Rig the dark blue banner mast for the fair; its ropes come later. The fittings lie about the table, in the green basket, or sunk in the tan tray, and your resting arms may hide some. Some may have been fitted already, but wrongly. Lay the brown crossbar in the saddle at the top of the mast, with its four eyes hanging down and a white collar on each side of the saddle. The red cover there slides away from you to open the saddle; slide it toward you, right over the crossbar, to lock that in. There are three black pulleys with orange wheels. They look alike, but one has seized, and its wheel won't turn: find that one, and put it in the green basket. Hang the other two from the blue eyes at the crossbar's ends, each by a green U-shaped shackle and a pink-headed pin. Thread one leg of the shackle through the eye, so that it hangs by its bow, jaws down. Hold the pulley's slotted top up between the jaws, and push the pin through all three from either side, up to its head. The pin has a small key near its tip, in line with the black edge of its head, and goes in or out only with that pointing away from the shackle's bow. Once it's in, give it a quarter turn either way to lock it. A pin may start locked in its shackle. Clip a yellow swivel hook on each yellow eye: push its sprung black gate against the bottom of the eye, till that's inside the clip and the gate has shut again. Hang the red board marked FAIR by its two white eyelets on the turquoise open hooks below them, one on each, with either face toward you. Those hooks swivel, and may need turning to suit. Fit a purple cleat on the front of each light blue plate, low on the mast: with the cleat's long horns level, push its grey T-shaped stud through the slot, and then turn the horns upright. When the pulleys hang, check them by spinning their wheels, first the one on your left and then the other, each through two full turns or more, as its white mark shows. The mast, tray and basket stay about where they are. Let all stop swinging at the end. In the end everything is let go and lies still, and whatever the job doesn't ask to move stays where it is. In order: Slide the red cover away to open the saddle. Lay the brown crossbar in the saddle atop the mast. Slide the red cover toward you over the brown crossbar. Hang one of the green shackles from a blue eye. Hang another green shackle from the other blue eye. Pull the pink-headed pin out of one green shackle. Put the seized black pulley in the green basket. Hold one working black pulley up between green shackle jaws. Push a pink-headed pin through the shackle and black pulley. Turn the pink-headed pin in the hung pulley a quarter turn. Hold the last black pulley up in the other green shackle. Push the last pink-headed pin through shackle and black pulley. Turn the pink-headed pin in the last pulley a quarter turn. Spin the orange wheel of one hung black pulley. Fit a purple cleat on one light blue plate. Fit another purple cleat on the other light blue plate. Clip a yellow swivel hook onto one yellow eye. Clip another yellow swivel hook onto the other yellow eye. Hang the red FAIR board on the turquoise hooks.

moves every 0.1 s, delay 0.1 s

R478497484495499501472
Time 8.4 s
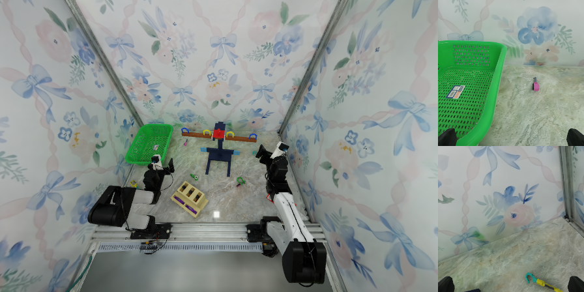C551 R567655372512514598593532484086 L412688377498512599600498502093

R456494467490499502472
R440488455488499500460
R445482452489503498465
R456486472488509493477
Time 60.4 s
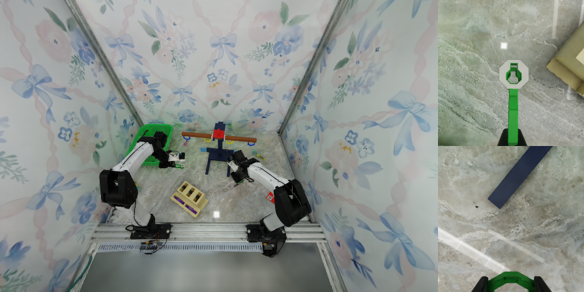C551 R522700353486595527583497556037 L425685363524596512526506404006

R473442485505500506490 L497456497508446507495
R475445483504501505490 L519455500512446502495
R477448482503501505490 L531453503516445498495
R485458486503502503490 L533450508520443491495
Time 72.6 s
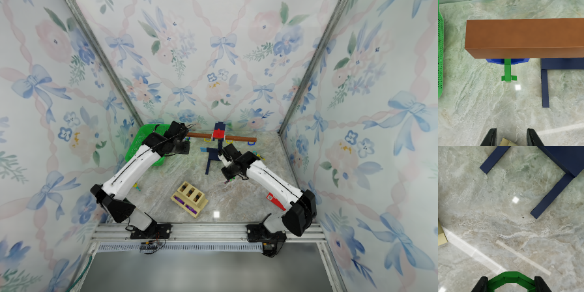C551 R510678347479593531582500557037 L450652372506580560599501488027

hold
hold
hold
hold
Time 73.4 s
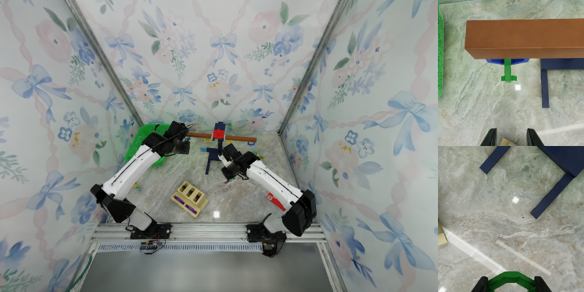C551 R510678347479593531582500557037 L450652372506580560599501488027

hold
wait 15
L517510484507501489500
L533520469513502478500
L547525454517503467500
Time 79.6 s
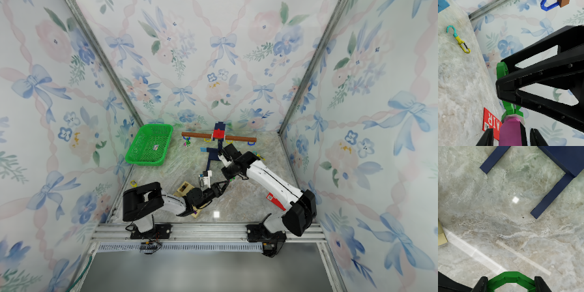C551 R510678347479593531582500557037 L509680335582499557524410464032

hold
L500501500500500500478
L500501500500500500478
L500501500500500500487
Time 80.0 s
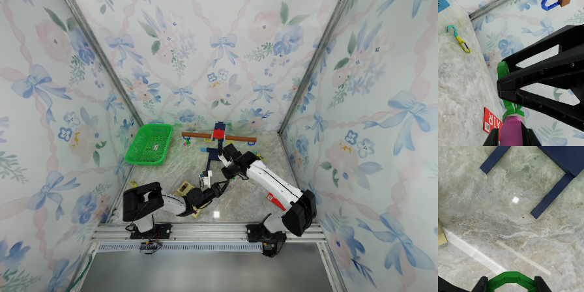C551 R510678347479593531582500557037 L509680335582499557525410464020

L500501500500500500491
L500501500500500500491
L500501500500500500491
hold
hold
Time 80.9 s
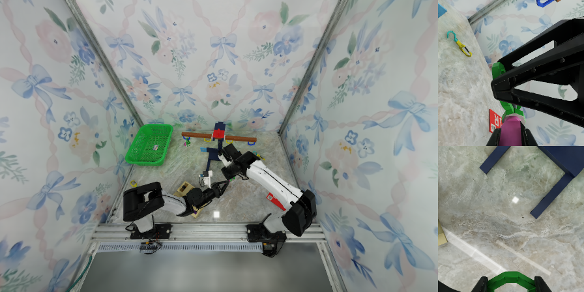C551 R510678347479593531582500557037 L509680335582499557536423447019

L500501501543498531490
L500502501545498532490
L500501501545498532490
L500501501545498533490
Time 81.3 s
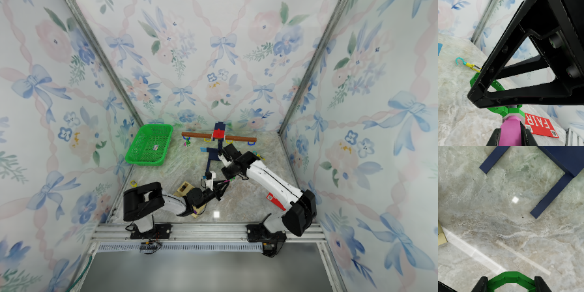C551 R510678347479593531582499557037 L509680335582499557553463424019

L500501501545498532490
L500501500544498532490
L500501500536498526490
L500501500528499521490
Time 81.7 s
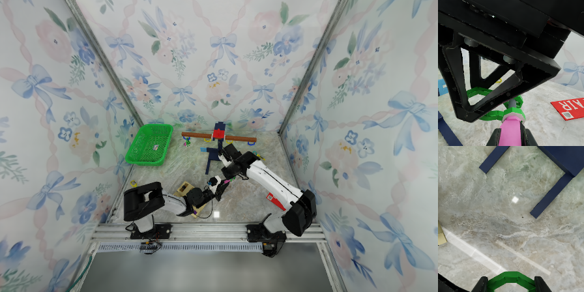C551 R510678347479593531582499557037 L509680335582499557557509419020

L500501500518499514490
L500501500511499509490
L500501500506500505490
L500501500503500503490
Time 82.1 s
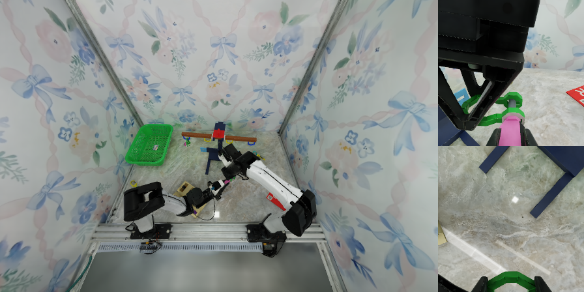C551 R510678347479593531582499557037 L509680335582499557556523420020

hold
hold
hold
R502500502
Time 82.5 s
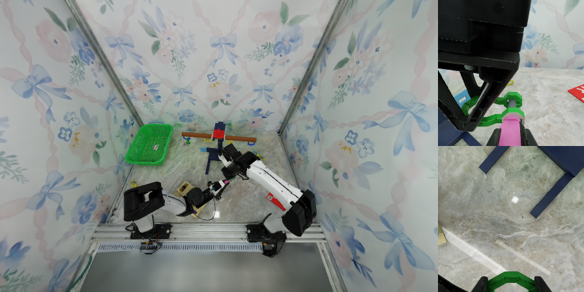C551 R510678347479593531582499557037 L509680335582499557556525421020

R504499504
R505499504
R506499505
R507499506
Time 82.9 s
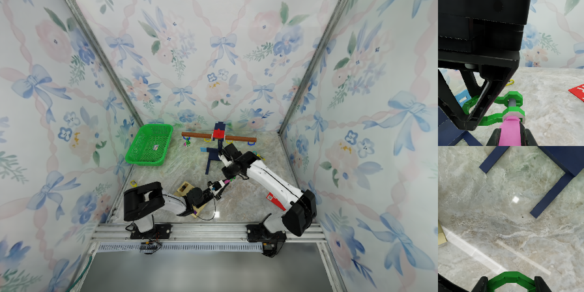C551 R511678347478593530582500557037 L509680335582499558556525421020

R508499506
R509499507
R509499507
R508499506
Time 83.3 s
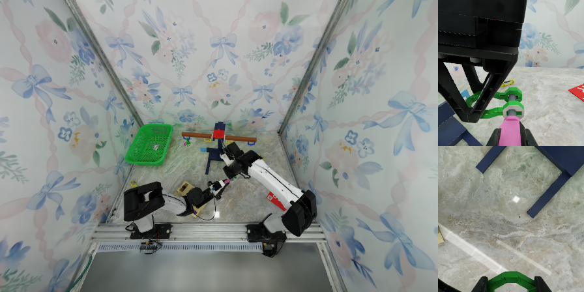C551 R513678349478593530582501557037 L510680335582499558556525421020

R508499506
R508499506
R508499506
R508499506
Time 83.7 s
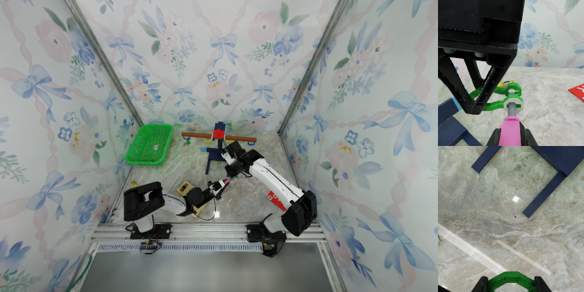C551 R515678350478593530582501557037 L510680335582499557556525421020

R509498507
R508499506
R508498507
R508498507
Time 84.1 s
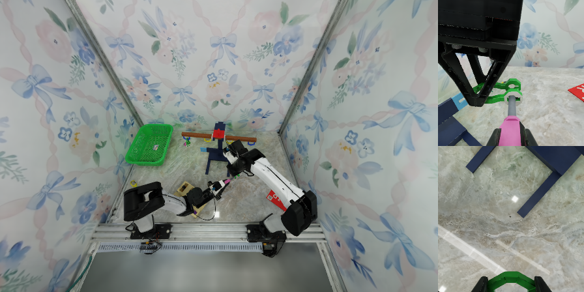C551 R518678352479593530582500557037 L510681335582499557556525421020

R507498506
R508498507
R507498507
R506498506
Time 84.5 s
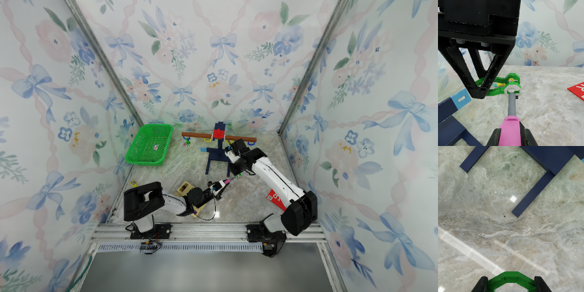C551 R520678353479593531583500556037 L510682335582501557555525420020

R505498506 L499496501
R505498506501500500490 L500492501501499497490
R505498506 L500492501501499497490
R503498505 L500492501501499497490
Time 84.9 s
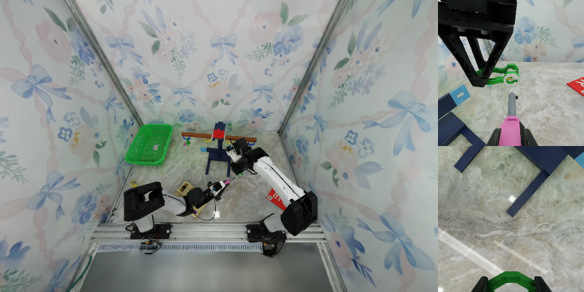C551 R522678354480593531583499556037 L509683335582502557555525420020

R501498504 L500492501501499497490
R500498503 L500492501501500497490
R500498503 L500494501
R500498503 L500495500
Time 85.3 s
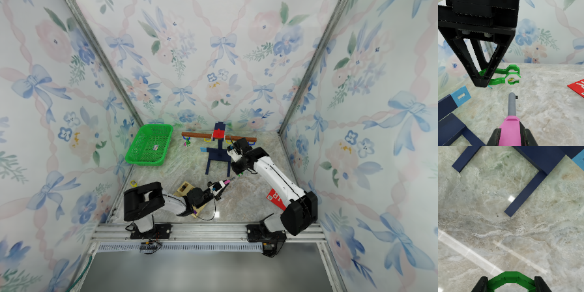C551 R522678354480593531583499556037 L509682335582501557555525421020

R500498503 L501497500
R499498502
R499499502
hold
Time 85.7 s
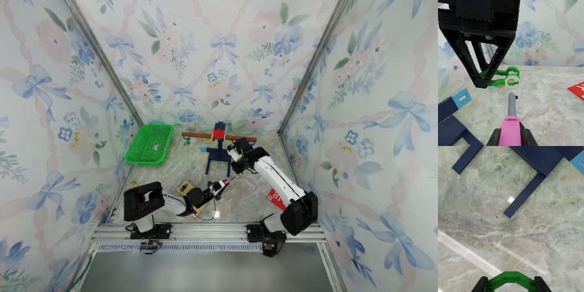C551 R522677355479592532583499556037 L509681335582500557556525421020

hold
hold
R502495500508490507490
R505488500518480514490
R507482498528472517490
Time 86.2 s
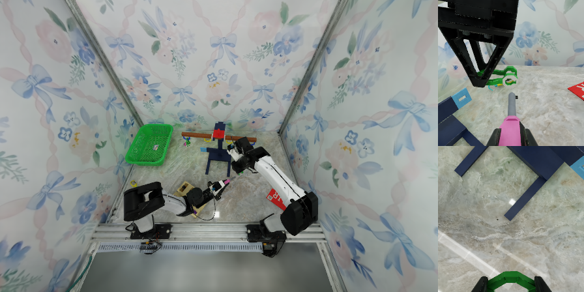C551 R525677356471588537578500562037 L509681335582500557556525421020

R504474497536467518490
R496471500542464515490
R494473502545463511490
R493475501548464506490 L514514510490491502490
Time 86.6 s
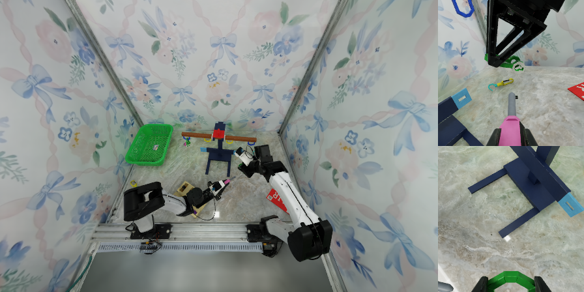C551 R529671355447566554559484579037 L510681336582500558556524421020

R494473500550466503490 L527528521479482503490
R494471499552468500490 L537544531472473505490
R495470498554470497490 L536564534468468509490
R496471496555472494490 L529576536470464511490
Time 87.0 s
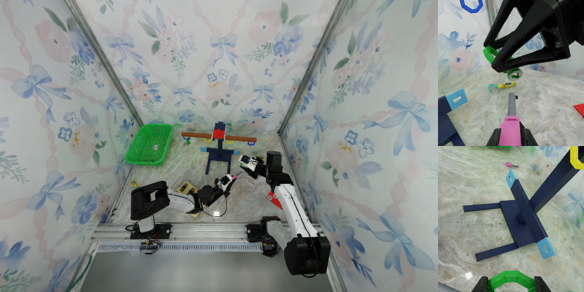C551 R531667356433542561541452578037 L523681343571507570570506429020

R497472495555474492490 L524579536474461511490
R498473493555476489490 L520576534480461511490
R499473492556478487490 L517573532485461511490
R499477492554480485490 L506562524490468511490
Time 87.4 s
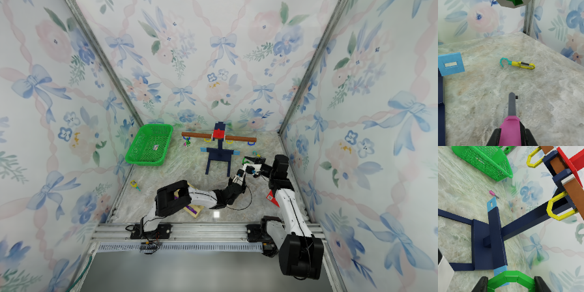C551 R532659357422515561519413545037 L539698356540526588592493460020

R500481492552482484490 L497553516493475511490
R499485492542485486490 L486541505496484511490
R499489491533489488490 L485531500498490510490
R497494491521492492490 L486525497499494510490
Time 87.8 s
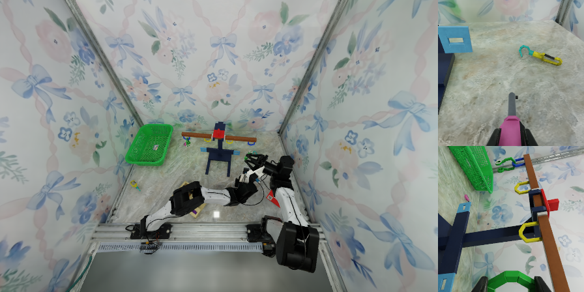C551 R533654357416503554504401511037 L539704360526531592596494474020

R497499492511496495490 L490522497499496509490
R497504495504498498490 L492526496499497509490
R499506497 L494530496499498508490
R500506502 L494533496499499507490
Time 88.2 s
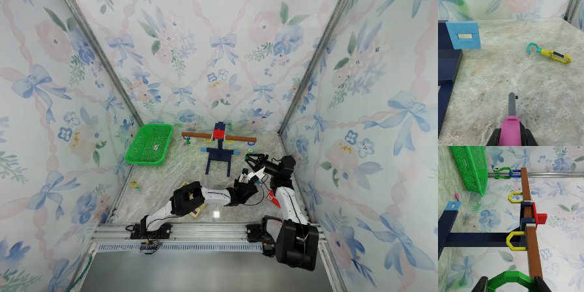C551 R533652356414501551499400500037 L538707360523531592597496477020

R501506508 L495532497499499506490
R503506513 L495529498500499505490
R503504515 L496529498500499504490
R503497516 L496526498500499504490
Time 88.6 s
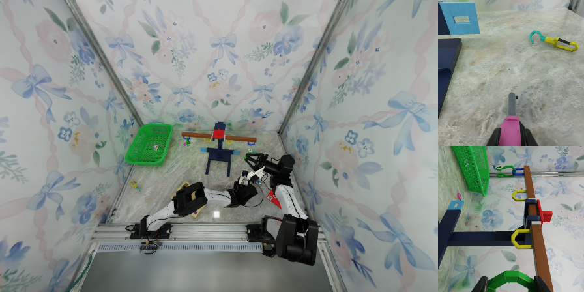C551 R534655359414502551500400503037 L538712359522533592597498477020

R503494516 L496523498500499504490
R503495514 L496517498500499503490
R502496511 L496513498
R501497506 L496512498
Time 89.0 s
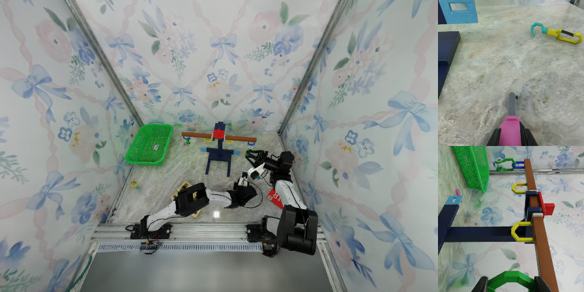C551 R535655363414502551499400503037 L538715359522533592597499477020

R500497503 L496512498500499503490
R500497502 L496512498500499503490
R500497502 L496512498500499503490
R500498501 L496512498500500503490
